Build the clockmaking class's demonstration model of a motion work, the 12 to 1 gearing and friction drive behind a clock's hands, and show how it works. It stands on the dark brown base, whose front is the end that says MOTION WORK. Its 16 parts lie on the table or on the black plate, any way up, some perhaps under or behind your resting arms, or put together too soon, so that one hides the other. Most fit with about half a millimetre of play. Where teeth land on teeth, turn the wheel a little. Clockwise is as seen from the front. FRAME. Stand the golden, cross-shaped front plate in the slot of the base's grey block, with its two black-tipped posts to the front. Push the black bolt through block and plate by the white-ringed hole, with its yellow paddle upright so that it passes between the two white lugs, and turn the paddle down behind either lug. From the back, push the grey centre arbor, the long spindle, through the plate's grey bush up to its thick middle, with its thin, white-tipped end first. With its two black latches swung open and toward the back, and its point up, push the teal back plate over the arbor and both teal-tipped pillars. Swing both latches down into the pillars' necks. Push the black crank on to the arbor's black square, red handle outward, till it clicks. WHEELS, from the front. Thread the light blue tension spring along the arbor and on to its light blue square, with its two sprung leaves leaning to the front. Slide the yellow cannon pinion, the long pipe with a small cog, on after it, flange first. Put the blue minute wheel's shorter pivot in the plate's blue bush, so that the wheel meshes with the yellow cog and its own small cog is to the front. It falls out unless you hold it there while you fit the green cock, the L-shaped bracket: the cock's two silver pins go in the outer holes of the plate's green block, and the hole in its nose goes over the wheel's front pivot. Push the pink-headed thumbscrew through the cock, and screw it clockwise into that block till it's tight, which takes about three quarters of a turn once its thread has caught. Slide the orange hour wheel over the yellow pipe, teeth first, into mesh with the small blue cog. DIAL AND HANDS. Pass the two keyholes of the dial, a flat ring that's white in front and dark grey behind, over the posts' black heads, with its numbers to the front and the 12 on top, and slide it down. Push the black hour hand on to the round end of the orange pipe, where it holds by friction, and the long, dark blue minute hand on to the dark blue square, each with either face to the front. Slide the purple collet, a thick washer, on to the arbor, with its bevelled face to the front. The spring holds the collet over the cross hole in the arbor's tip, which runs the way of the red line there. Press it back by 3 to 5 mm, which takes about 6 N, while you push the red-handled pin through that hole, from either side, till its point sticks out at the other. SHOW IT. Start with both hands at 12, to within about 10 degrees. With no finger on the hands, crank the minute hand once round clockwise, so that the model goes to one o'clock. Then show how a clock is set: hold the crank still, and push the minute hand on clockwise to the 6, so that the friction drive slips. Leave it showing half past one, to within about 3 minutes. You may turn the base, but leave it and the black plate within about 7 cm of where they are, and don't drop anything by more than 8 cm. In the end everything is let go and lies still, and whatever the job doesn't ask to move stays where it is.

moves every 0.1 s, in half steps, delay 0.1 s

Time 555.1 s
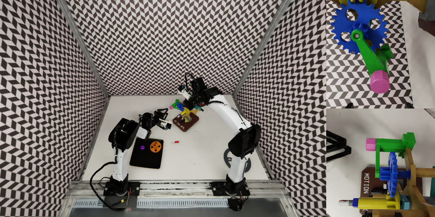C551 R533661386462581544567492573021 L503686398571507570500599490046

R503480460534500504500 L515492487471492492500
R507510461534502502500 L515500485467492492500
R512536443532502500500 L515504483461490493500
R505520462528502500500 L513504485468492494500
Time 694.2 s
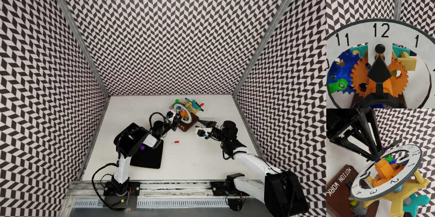C551 R550671363429525566521418553037 L524681382573494568567494426034

L506520504492500505490
L506520502492500505490
L506520502492500505490
L506520502492500505490
L506520502492500505490
L506520502492500505490
L506518502494500504490
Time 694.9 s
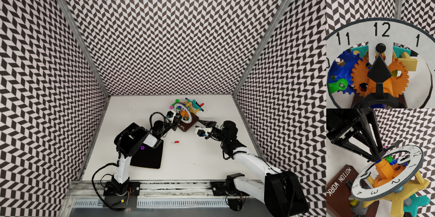C551 R550671363429525566521418553037 L525681382573495568568494427034

L504518500494502504490
L502516500494502504490
L502512498
L498498496
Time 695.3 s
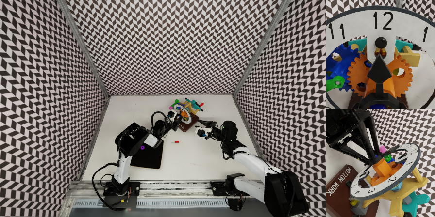C551 R550671363429525566521418553037 L525684382573499568568493427034

L496496496
L496496496
L496496496
L496496496
L498498496
L498498496
L496498496
L498496496
L498496498
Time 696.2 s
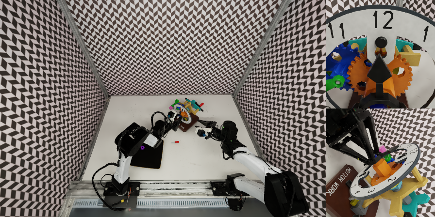C551 R550671363429525566521418553037 L525685382573499568568493427034

L500492500
L500490500
L502490500
L498490500504500498490
L496490500
L494490500504500496490
L496490498506500496490
L494492496506500496490
L494494498
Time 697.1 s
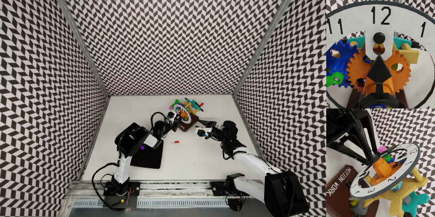C551 R550671363429525566521418553037 L525685381574499568568493427034

L494494500
L496494500
L496494502
L496494502
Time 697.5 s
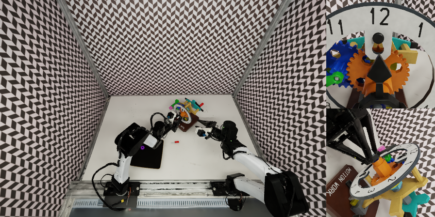C551 R550671363429525566521418553037 L525684381574498568567493426034

L496494502
L496496502
L496496504
L496498504
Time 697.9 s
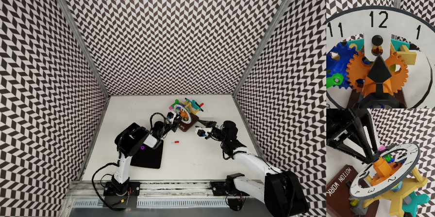C551 R550671363429525566521418553037 L525683381574497567567494426034

L496502504
L498504504
L498506502
L498508502
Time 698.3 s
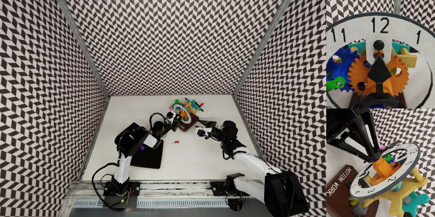C551 R550671363429525566521418553037 L524683381574495567567494426034

L500508502
L500510504
L500510506
L500506506498498502490
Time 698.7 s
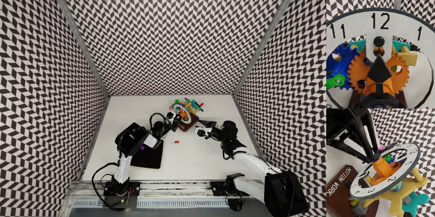C551 R550671363429525566521418553037 L524684381574496567567494426034

L502500506
L504496504
L504494504
L506494504
L506492502
L506492502
L506492502
L506492502
L506492502
L504494502
L502492504
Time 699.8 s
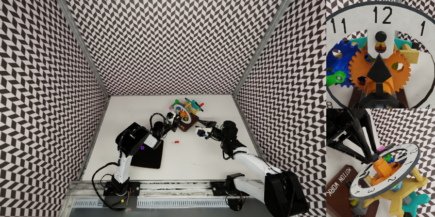C551 R550671363429525566521418553037 L524685381574497568567494426034

L502494504
L500494502
L500496500
hold
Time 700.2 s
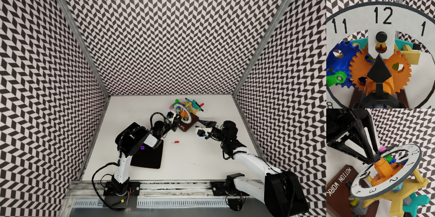C551 R550671363429525566521418553037 L524684382573498568568493427034

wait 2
L498496500500502498490
L498496502
L498496502
L502494500500506500490
L502494498
L502494500
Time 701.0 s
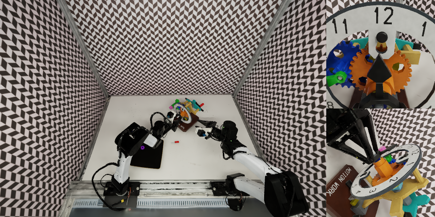C551 R550671363429525566521418553037 L524684382573498568568493427034

L500496500
L500496500
L500496500
L500496502
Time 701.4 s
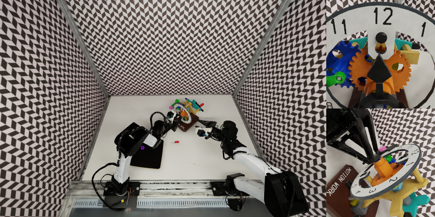C551 R550671363429525566521418553037 L524684382574499567567493426034

L500496502
L500496500
hold
hold
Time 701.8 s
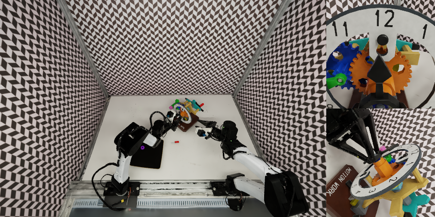C551 R550671363429525566521418553037 L524684382575498567566493425034

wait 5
L502498500
L504498502
L506498502
L506498504
L506500504498498500490
L506504506
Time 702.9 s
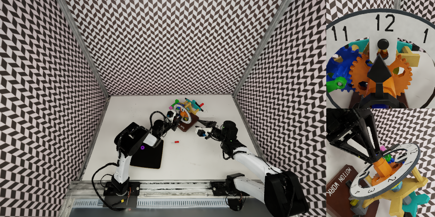C551 R550671363429525566521418553037 L524683383575498567566494425034

L506506506
L507506508
L509510507494500504490
L509512507494500504490
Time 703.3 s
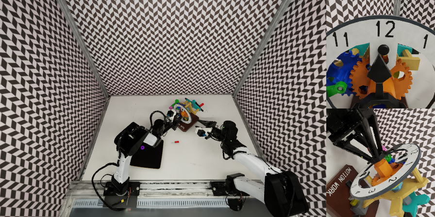C551 R550671363429525566521418553037 L525682383575497567566494425034

L509512507494500504490
L506512506494498504490
L506512506492498505490
L508512505492498507490
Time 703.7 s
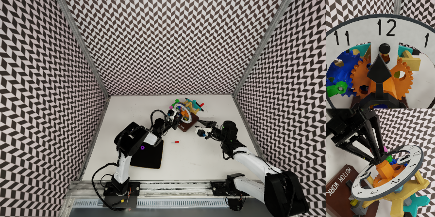C551 R550671363429525566521418553037 L525682384575498567566494425034

L509508507494500506490
L511506507494500504490
L511506507496500504490
L508506505
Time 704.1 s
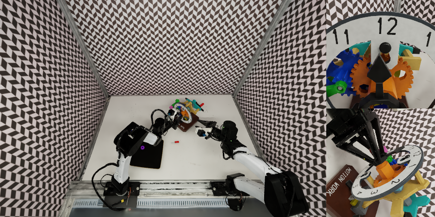C551 R550671363429525566521418553037 L526682384575499566566493425034

L508506505
L506506506
L506506506
L506506504
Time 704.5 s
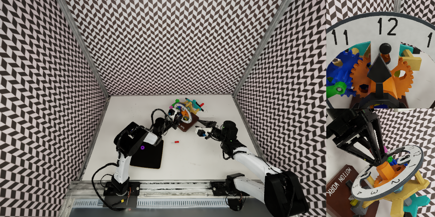C551 R550671363429525566521418553037 L526682385575500566566493425034

L504506502
L502506500
L502506500
L502506500
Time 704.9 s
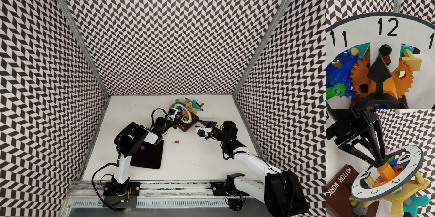C551 R550671363429525566521418553037 L527682385575500566566493425034

L502506500
L502506500
L502504500
L502504500
L502506500
L502506500
L502506500
L500506500
L500506498
L498506496
L498506494
L498506494
L495508492
L495508490
L495508490
L493508488
L493510486
L493510486
L493510488
L493510488
L493510488
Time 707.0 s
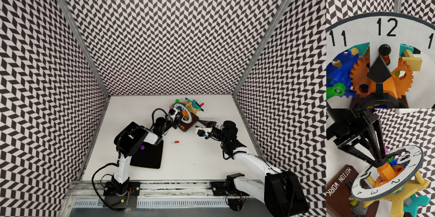C551 R550671363429525566521418553037 L526682385575501567567493426034

L495508490
L496502494
L496498498
L496498498
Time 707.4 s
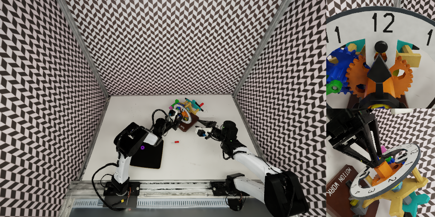C551 R550671363429525566521418553037 L526684383575502567567493426034

L498498498
hold
hold
hold
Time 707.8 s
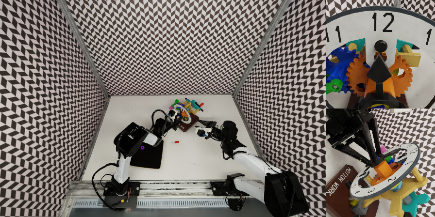C551 R550671363429525566521418553037 L526683383574502567567493426034

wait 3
L500496502
L502496504
L502496506
L504496506500500498490
L507496508
L509496509
L509498511
L511496513
L511498513
L513500515
L513502515
L513504515
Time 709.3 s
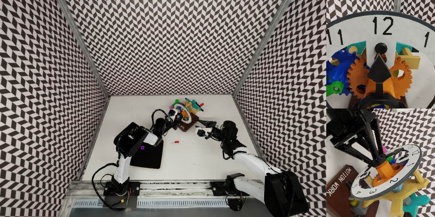C551 R550671363429525566521418553037 L526682384574501567567494426034

L513504515
L515506515
L513506515
L513506513
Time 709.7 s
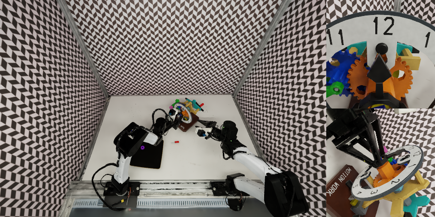C551 R550671363429525566521418553037 L527682384574501567567493426034

L513506513
L513506513
L513506513
L509504509
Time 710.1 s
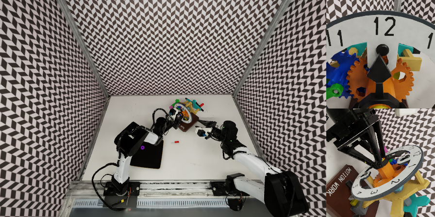C551 R550671363429525566521418553037 L528683385575501567566494426034

L504504504
L504502504
L504502502
hold
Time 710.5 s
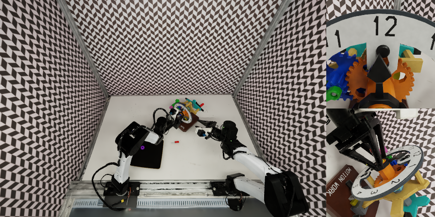C551 R550671363429525566521418553037 L528683386575501566566494425034

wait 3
L498502498500498498490
hold
L496502496
L494502494502500498490
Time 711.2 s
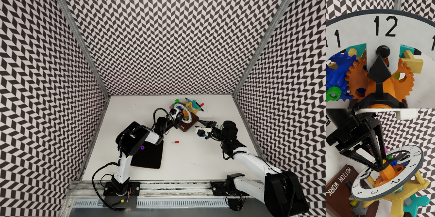C551 R550671363429525566521418553037 L528683386574500567567493426034

L492502495
L491502493
L489504491
L487506491
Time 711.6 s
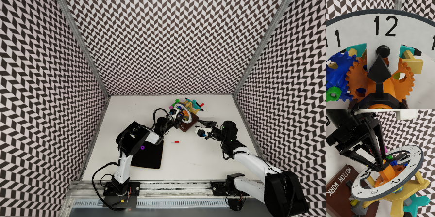C551 R550671363429525566521418553037 L528683386574500567567493426034

L487506491
L489504491
L489504491
L489504491
L491504493
